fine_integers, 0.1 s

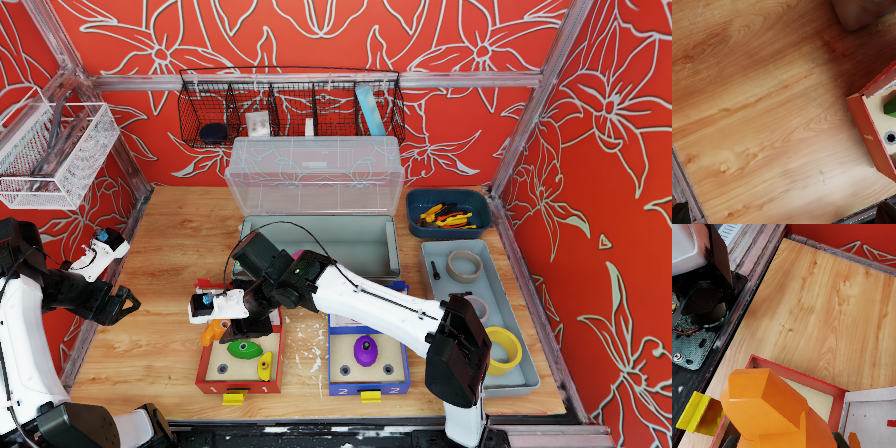R 168 162 221, -18 74 -65, 94 33 13, 38. L 218 372 255, 40 -16 -90, -41 -91 -2, 95. Camera -132 -56 877, 64 1 -76, 0 -100 -1
16767,16199,22085,-13269,-19988,-7617,3811,21820,37201,25494,29269,-6356,6635,9547

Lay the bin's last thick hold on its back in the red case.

16566,17723,17471,-13619,-22505,-5894,2290,21158,37048,25509,29187,-6468,6315,9600
